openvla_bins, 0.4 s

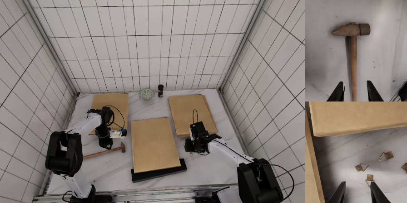R 210 261 906, -17 37 91, 98 12 14, 42. L -248 247 897, 4 75 66, 28 62 -73, 35. Camera 919, 0 -65 -76

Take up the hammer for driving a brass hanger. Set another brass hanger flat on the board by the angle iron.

133 131 127 125 142 116 116 128 128 128 128 128 128 94
